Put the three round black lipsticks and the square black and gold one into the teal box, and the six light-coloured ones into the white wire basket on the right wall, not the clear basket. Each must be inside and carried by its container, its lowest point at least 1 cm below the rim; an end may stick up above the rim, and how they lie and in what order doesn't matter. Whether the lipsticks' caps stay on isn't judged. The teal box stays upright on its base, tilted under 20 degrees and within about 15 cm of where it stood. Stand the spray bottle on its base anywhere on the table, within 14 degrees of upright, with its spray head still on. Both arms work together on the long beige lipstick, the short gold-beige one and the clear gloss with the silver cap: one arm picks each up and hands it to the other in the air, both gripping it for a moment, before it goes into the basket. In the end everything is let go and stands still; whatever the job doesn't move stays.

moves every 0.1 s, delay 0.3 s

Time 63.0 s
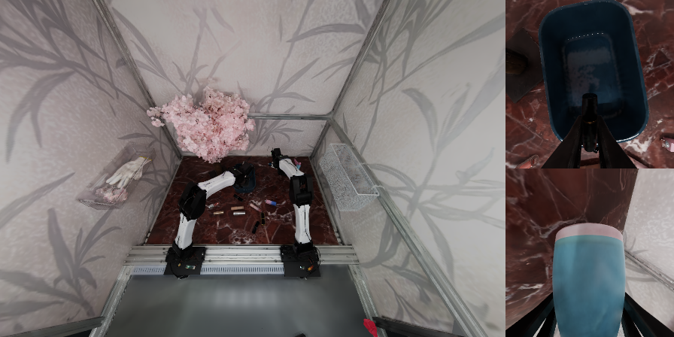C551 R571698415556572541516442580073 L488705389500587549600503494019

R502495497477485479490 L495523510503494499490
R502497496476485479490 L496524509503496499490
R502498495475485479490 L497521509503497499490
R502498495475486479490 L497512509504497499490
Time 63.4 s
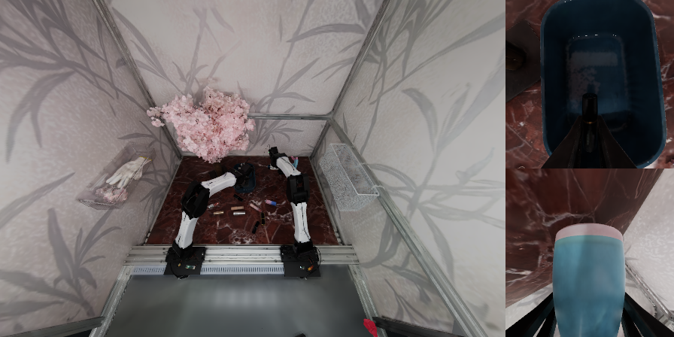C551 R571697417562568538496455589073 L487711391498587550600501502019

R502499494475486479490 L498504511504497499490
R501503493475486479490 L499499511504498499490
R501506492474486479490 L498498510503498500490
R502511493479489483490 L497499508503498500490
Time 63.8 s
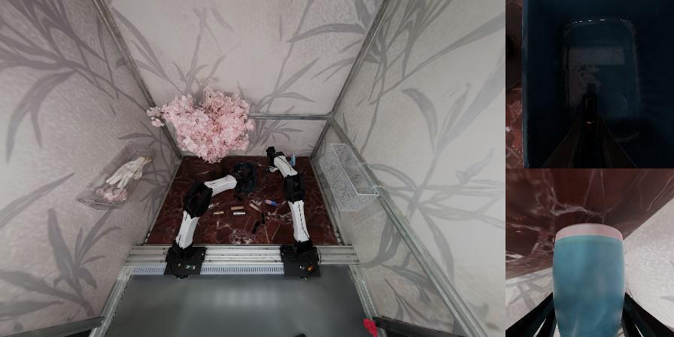C551 R570697419568565535478473594073 L486716391498587550600501502019

R503512493484492487490 L497499508502498500490
R504511493489495491490 L497499507
R504510493491497492490 L498500505
R503510494493498494490 L500498504
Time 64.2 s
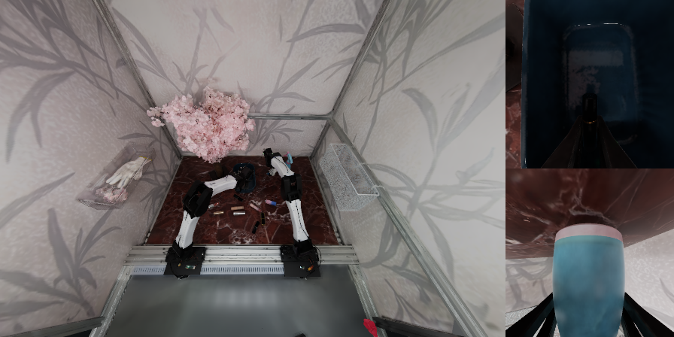C551 R569700418572561532466492594073 L486716392498586551600501503019

R503510495494498494490 L502497503
R503512494494498495490 L503496502
R503513493494498495490 L503496502
R503508494494498495490 L502496502
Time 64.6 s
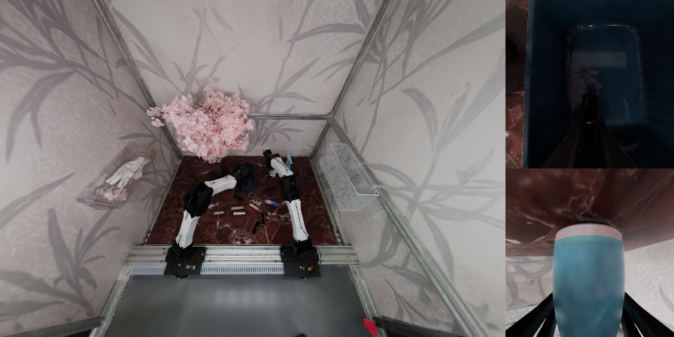C551 R570703418573560532464494593073 L485717392496586551600501504019

R503503495495499495490 L502497501
R502501495495499496490
R502501495495499496490
R502501495495499496490
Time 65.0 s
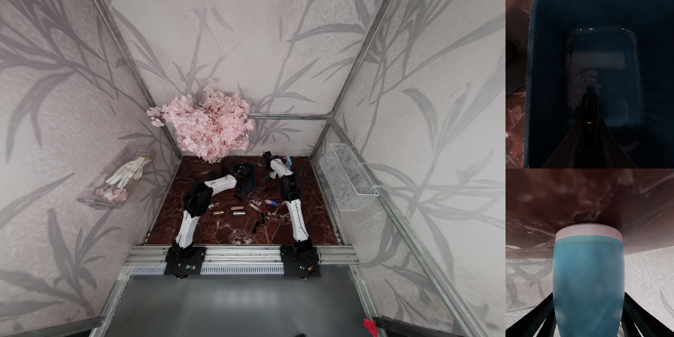C551 R570706418574560532464495593073 L486716393497585552600501504019

R502501495495499496490
R502501495495499496490
R501501496496499497490
R500500497497499498490
hold
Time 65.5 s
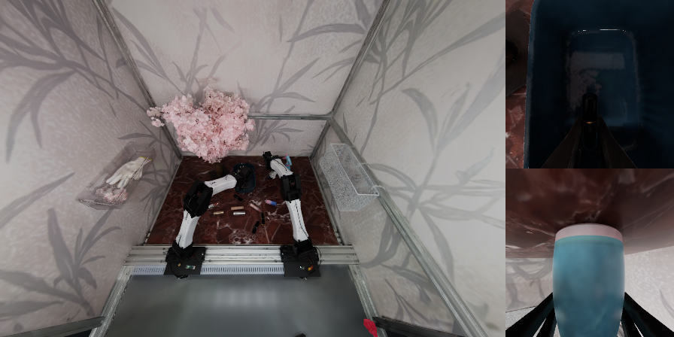C551 R570706417575559531464497593073 L486716393497585552600501504019

hold
hold
hold
hold
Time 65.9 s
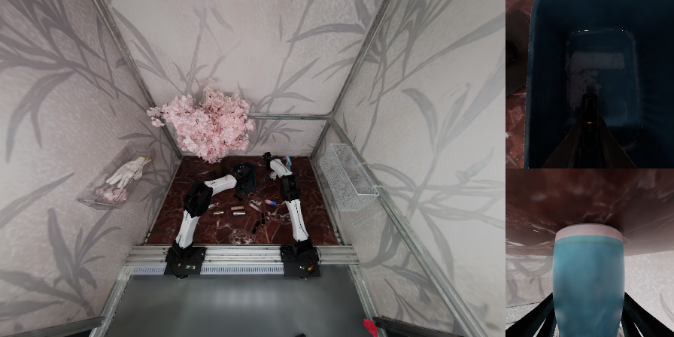C551 R570706417576558530463501593073 L486716393497585552600501504019

R500500501501500501521 L500500499500500500514
R500500501500500500521 L500500499500500500514
R500500501500500500517 L500500499500500500511
hold
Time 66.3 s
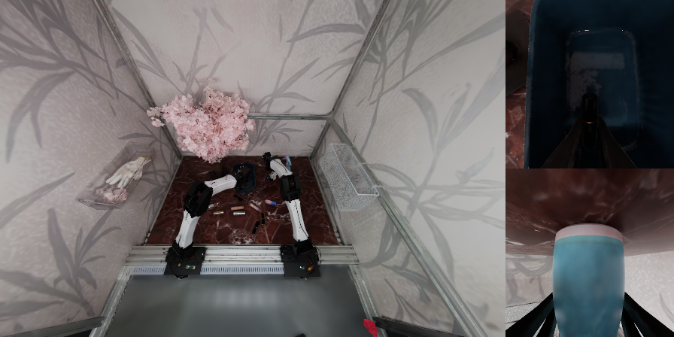C551 R570706417576558530463501593075 L486716393497585552600501505020

R500503499
R500504499
R490499490498501500500
R480495482497502500500
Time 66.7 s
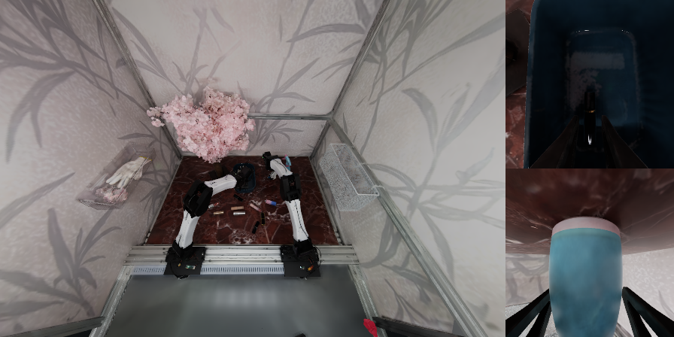C551 R570705417576558530463500593092 L486716393497585552600501505031

R471490480498502500500
R469487482
R475489483500503502500 L501486496498497500500
R482493484501504503500 L502472491497494499500
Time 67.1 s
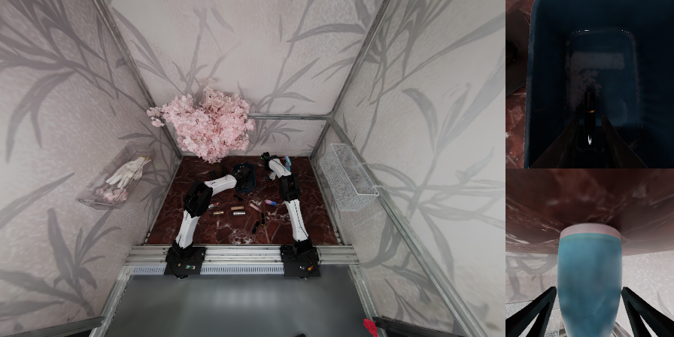C551 R565704415576558530462502593092 L486716393497585552600501505031

R489496486501504504500 L503465491496493499500
R491500481502508510500 L502468482494489498500
R492502476504512516500 L499474472491486499500
R493503471505516520500 L495481465489483500500
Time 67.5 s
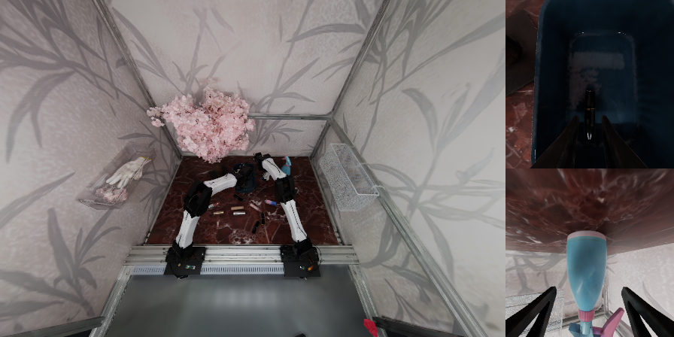C551 R556700411575559531462500592092 L487711393496586551600499509031

R494499467506518523500 L493483463489481500500
R493491470510521524500 L491485463490479501500
R493488472511522524500 L489487463490478501500
R493489475512524524500 L489490463492476502507
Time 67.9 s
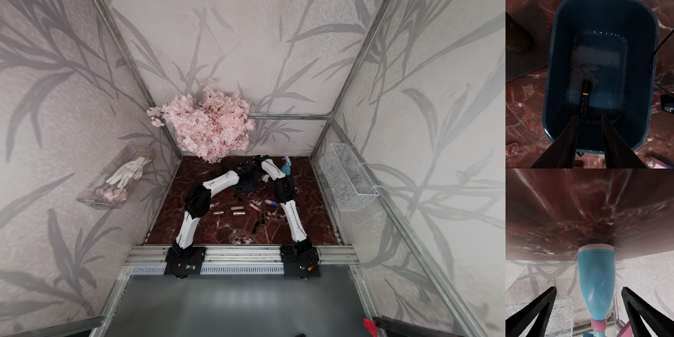C551 R555706405571567523473496596092 L489704386492589544598497522031

R494494474510525523500 L489495462492474503507
R494495475510526522500 L490501463494472504500
R495495477510527521500 L490506466495470505500
R495493477509527520500 L490516469497469506500
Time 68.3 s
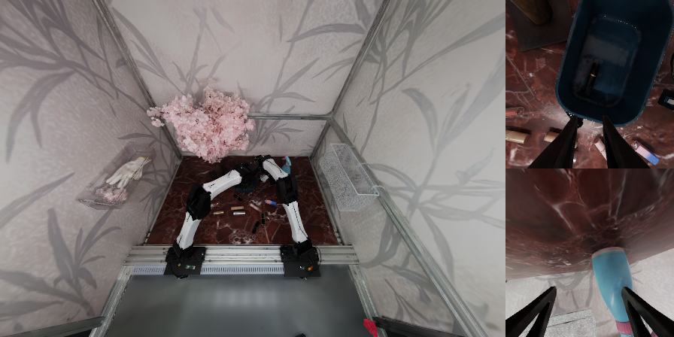C551 R553706398562577517492485599092 L489700376486592536591498542038

R494491478509528520500 L490523472498469507500
R493491478509528519500 L491527475500469506500
R493490478509529519500 L493527479502470506500
R494490483507522515500 L492519485502478505500
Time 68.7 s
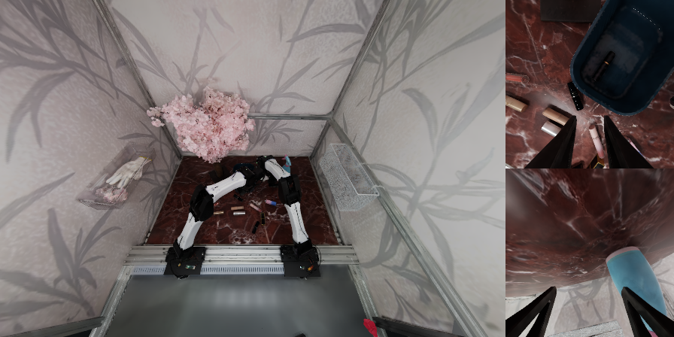C551 R552707392553585509517479596092 L490702368477593530576498565038

R494490485507523514500 L491511491501486505500
R493490486507524514500 L490504494500493505500
R494490483507528515500 L489502495499496505500
R494489482508530515500 L489502495498498505500
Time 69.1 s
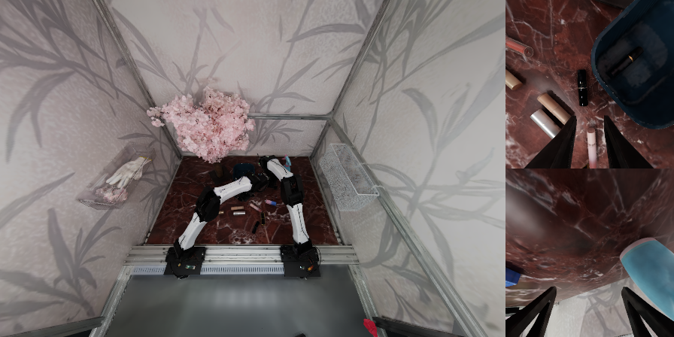C551 R551708387544590503539478589092 L491708363470592526560497580038

R494488483508531515500 L489502495497499505500
R493488485508530514500 L490502495497500505500
R493489490507523512500 L492503496497500504500
R493490490507523511500 L495503498498500503500
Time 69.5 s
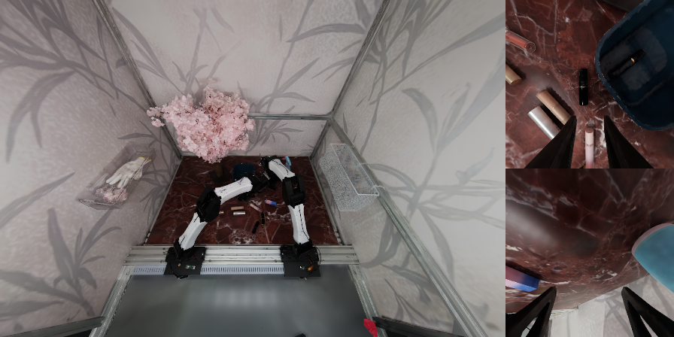C551 R551709382537593497560479577092 L490708363469591527558496582038

R493490490507524511500 L497503499
R494489491506522510500 L498503500
R494488492507524510500
R494488492507526511500
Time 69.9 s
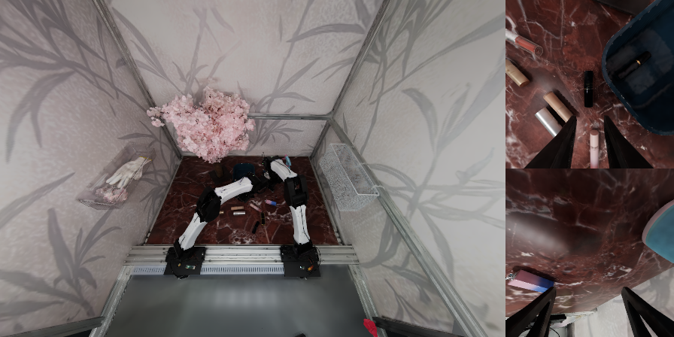C551 R550709379530595494576480562092 L488708362465590524558500582038

R495488492506522509500
R495488496506516508500
R495488498505510506500
R495488498504507506500
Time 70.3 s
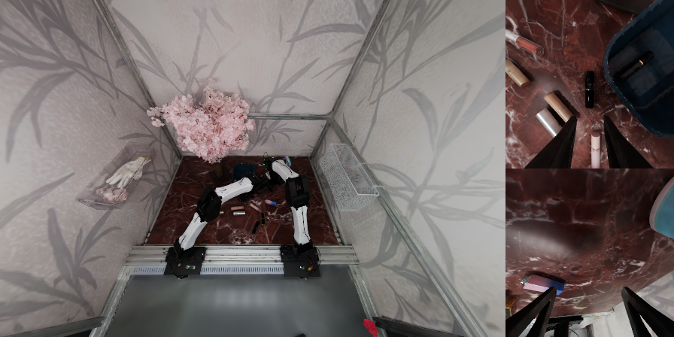C551 R549709377524597491587482546092 L488709362465590524558501582038

R496488498504505505500
R496488499504505505500
R497489499503504504500
R499493500502502503500
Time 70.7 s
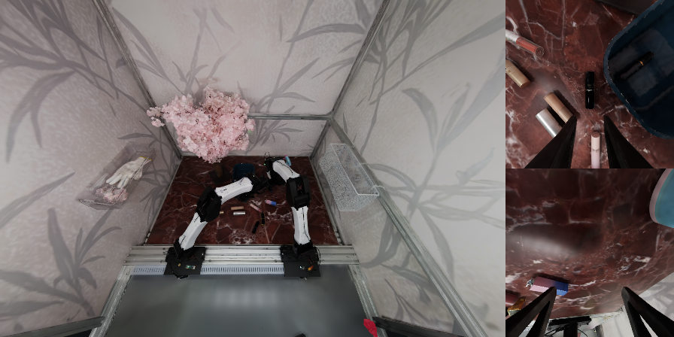C551 R549709377522597492590483541092 L488709362465590524557501582038

hold
hold
hold
hold
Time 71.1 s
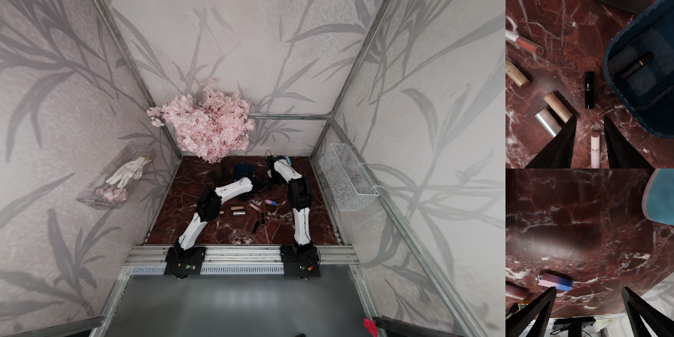C551 R548706377519598494591485537092 L488709362465590524557500582038

hold
R500501497501508501500
R499501495501515503500
R498501493502522505500
R498499494503526505500
R498498493503528505460
